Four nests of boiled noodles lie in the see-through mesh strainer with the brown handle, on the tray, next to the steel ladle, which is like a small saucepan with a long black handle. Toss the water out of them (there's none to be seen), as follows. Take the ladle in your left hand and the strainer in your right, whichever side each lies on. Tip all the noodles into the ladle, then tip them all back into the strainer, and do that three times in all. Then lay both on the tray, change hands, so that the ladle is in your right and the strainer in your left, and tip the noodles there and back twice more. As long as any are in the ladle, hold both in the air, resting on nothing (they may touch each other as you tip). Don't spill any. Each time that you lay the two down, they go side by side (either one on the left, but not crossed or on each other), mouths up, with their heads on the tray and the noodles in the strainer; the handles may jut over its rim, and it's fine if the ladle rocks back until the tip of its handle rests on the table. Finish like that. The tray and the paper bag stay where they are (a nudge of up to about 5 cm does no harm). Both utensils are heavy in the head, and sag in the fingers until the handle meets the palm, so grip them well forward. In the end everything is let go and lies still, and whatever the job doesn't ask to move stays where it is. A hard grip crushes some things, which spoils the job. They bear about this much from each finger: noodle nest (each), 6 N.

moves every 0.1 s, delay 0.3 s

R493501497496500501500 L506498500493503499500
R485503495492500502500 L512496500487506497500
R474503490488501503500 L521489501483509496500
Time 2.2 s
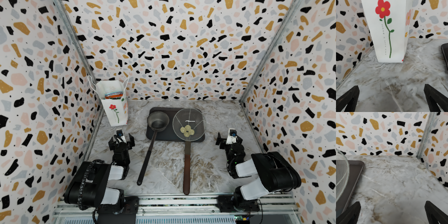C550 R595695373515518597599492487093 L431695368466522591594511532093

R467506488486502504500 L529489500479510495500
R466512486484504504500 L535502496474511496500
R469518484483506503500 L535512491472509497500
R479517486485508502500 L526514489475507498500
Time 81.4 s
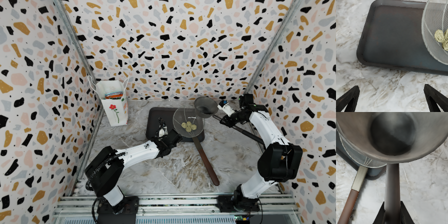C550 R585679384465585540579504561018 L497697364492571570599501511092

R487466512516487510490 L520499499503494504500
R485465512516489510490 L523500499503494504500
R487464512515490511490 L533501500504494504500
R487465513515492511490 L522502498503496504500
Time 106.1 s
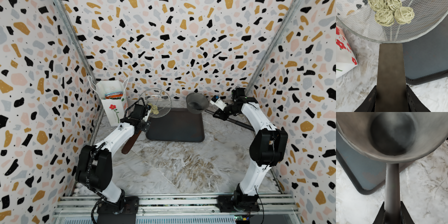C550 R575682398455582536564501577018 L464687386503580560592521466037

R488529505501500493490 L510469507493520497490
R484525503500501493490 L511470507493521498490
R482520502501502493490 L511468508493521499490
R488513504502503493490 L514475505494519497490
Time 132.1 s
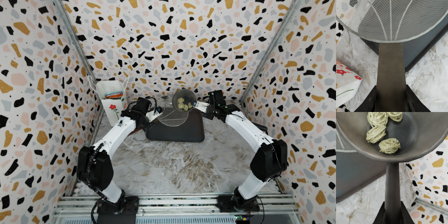C550 R557669400491569572533434567018 L475680380517586548562528427037

R501470504538505488490 L500510485488501496490
R503468502539506489490 L499509486490502498490
R504467500539507490490 L499506487492503498490
R505465499538508491490 L500505489494503498490
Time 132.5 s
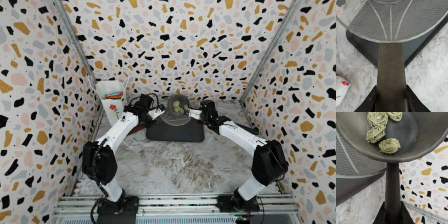C550 R551675399494555583517418555018 L480680379524589539564515425037

R508462500532509494490 L501504489495503498490
R508462500529510496490 L501503491496503499490
R507464500527509498490 L500503492497503500490
R503469498526508500490 L498503494498502501490
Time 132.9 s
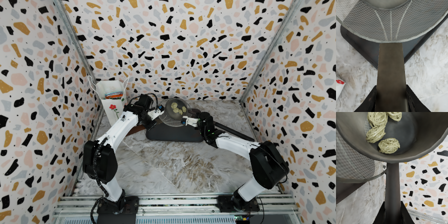C550 R548677397495533594502406534018 L480681378525590535565511425037

R500474496523506501490 L497502496
R499476495524505500490 L497502498
R500476494527505498490 L498501499
R502475494525505499490
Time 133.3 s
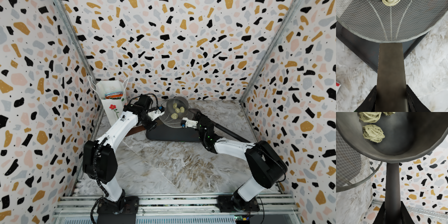C550 R549674396499517599493402517018 L480681376528590532564508423037

R504475494520505502490
R506472495516505506490
R506472496514505508490
R505477496511504509490
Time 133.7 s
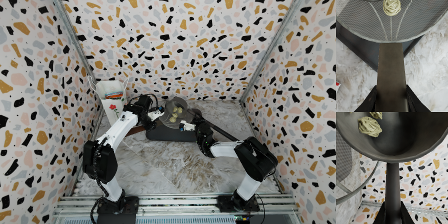C550 R547675395499504600485401504018 L480682376528591531563508423037

R504483496509504508490
R503488497507503507490
R502492497505502505490
R502495498503501504490
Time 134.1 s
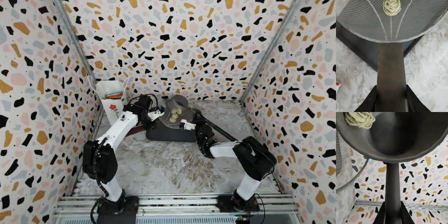C550 R547671395501495600485401496018 L480682376527591532563508423037

hold
R500503500 L501498501
R499504500 L501498501
R498505501 L501498501
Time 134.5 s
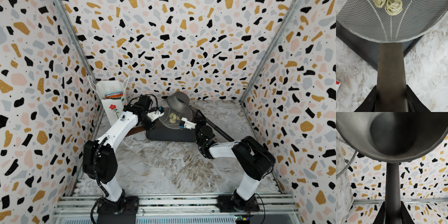C550 R548667394504489599490401490018 L479682376526591531563508423037

R499504501 L501498501
R499504501 L501498501
R499503501 L501498501
R499503500 L501497501
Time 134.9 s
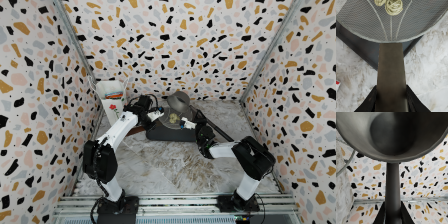C550 R548667394504489599491401489018 L479682376526591531563508423037

R500503500 L501497501
R500503501 L501497501
R500502500 L501498501
R500502500 L501498500
hold
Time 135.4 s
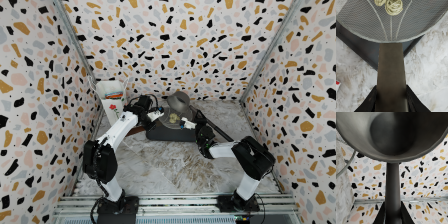C550 R548667394504489599491401490018 L480682376526591532563508423037

hold
hold
hold
hold
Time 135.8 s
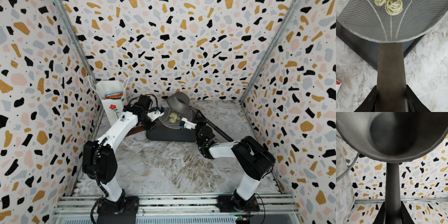C550 R548668394504490599490401491018 L480682376526591532563509423037

R505502500496503506490 L496505497501497499490
R510505499492506512490 L492510495503494497490
R518505500489509518490 L484515493504492496490
R526498501489511521490 L478516496505490496490
R531488502490513524490 L474516502507489495490
R535485504491514525490 L474515506508488495490
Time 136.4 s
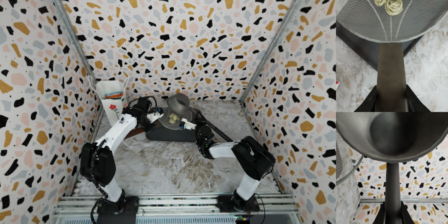C550 R549671394505495600493400495018 L479683374527590533564509424037

R535487503490516525490 L479513506509489494490
R531491500489515525490 L485513506509490494490
R521497494488514524490 L494513504509490494490
R514502489488514524490 L499512504509490494490
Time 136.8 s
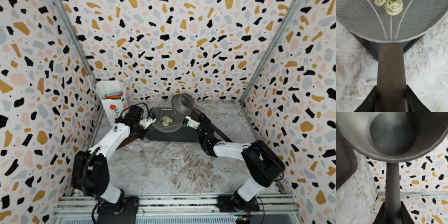C550 R556674394514512598515402510018 L469691370526588539573509432037

R510508485488514523490 L504511505509489494490
R508512482488515523490 L505509506510489494490
R506515480488515523490 L507508507510488495490
R502515479489515523490 L508508507510488495490
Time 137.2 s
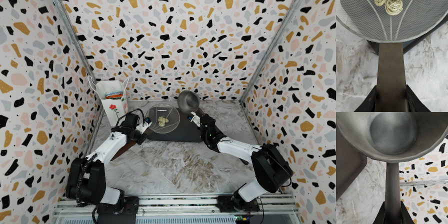C550 R561677393521530593538410520018 L465697367526585546579509439037

R498514479489515523490 L508507509510487496490
R496514480489515523490 L507507510511486496490
R494514480489514522490 L508506511511485496490
R492515481488514521490 L508505511512485496490
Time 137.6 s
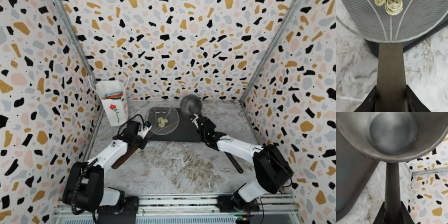C550 R562686387524548584559424527018 L468702364526581552584507446037

R491517480486514520490 L509503513513485495490
R490517480485514519490 L509502514513484495490
R490517480485513518490 L509502515513484495490
R490516479484513517490 L509502516513483495490
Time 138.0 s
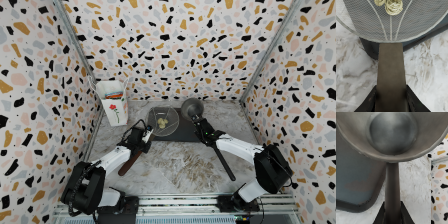C550 R559692381519562576579444526018 L472707362525578557588506454037

R490514480484512517490 L509506516512483496490
R489512481484512517490 L508509515512483496490
R490511483484511516490 L507510514511483497490
R491511484484511515490 L506509515512482497490
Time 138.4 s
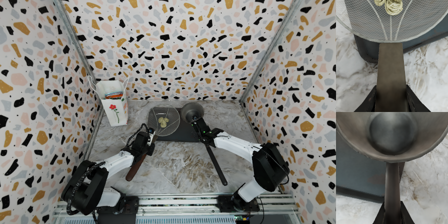C550 R554697376511576564592468522018 L477709362523573565592504462037

R494512488486509512490 L503507516512483497490
R496513490488507509490 L501507517511484497490
R501515493491504504490 L496509515510486498490
R505515496494502500490 L494510514509488500490
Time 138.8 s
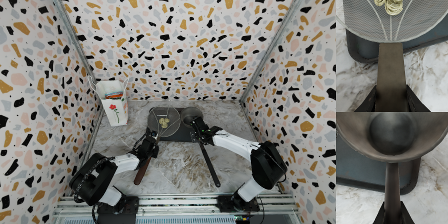C550 R549701373501584554598489515018 L481714361521570568595503469037

R507512497496501497490 L493507512508490501490
R509512498498500496490 L493506511507491501490
R510514497498499495490 L493505511507492501490
R511515496497499494490 L493507510507493502490
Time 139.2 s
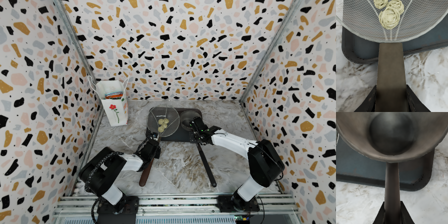C550 R545705370494588547600502509018 L483718362518567572597500475037

R512515496497499493490 L492509509506493503490
R512514497497499493490 L491510508506493503490
R512514496498499493490 L491509508506493503490
R512512496498498493490 L491508507505493503490
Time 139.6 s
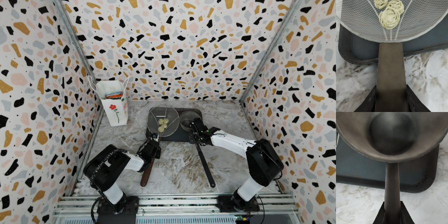C550 R545707371492588547600504508018 L484721363518565573597499477037

R512510496498498493490 L490506506504493504490
R512508497497498493490 L490506505504493504490
R511507497497498493490 L489505505503493504490
R512507497497498493490 L489505505503493504490
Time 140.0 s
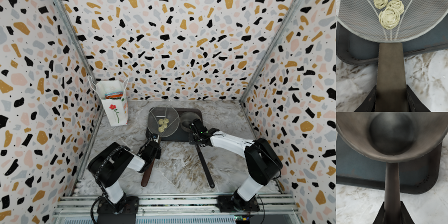C550 R545709370492588547600504508018 L484722364519564575597499477037

R512506497498498492490 L489505504503493504490
R511505497498498493490 L490505504503493504490
R509504496498499493490 L490505503503494504490
R508503496498499494490 L490504502502495504490
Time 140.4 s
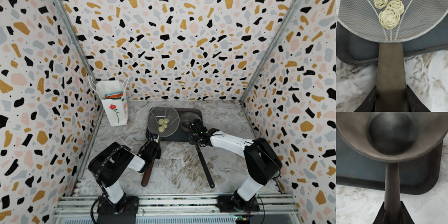C550 R545710371493588547600504508018 L484723364518564575597499477037

R506502498499500496490 L491504500501496504490
R504501498 L493504499500497503490
R502501499 L495504499
L498503498
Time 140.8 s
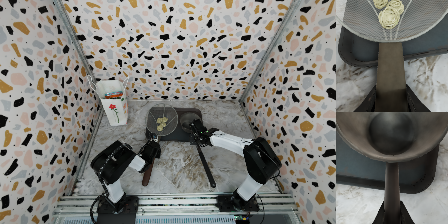C550 R547711370496589546600500509018 L483723366515561578598501481037

L499503498
L499503498
L499503498
L500503498
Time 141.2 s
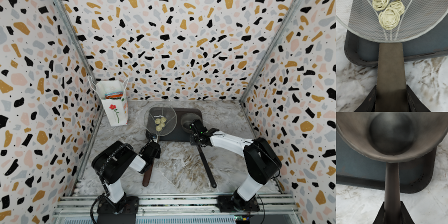C550 R547711370497589546600498510018 L482723366512561579599502483037

L500503497
L500503498
L500503498
L499503498
L499503498
R500500499499500500540 L500503498498501501540
R500500499499500500540 L500503498498501501540
R500501498499500500540 L500503498498501501540
R501505495498500500537 L500504497498501501519
